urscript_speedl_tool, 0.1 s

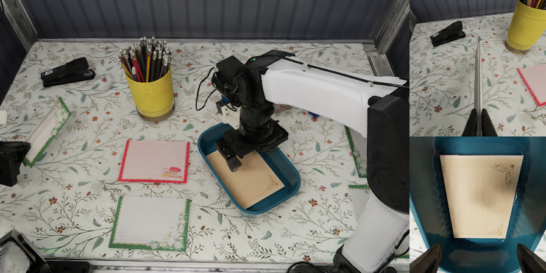R 89 606 371, 2 100 -2, 85 0 52, 88. L -392 561 372, 24 50 83, 96 -1 -28, 4. Camera 704, -1 82 58, 100 2 0

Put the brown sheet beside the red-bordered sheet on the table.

speedl(in_tool([0.000, 0.000, 0.000, 0.00, 0.00, 0.00]), a=5) # right
rq_move(1) # right
speedl(in_tool([0.000, 0.000, 0.000, 0.00, 0.00, 0.00]), a=5) # left
rq_move(255) # left
